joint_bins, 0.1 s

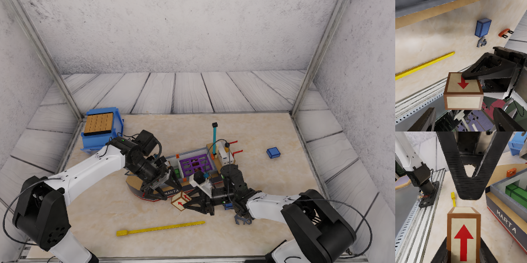R joints 32 83 26 26 -56 -8, 195 -16 123, -3 96 -28, 95 -5 -31, 30. L joints -31 95 75 -62 46 -38, 214 37 163, -29 -67 -69, 18 -74 65, 66. Camera -136 -49 865, 66 -1 -75, -2 -100 -1

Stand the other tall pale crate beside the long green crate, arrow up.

128 128 128 128 128 128 53 126 128 124 133 128 125 179
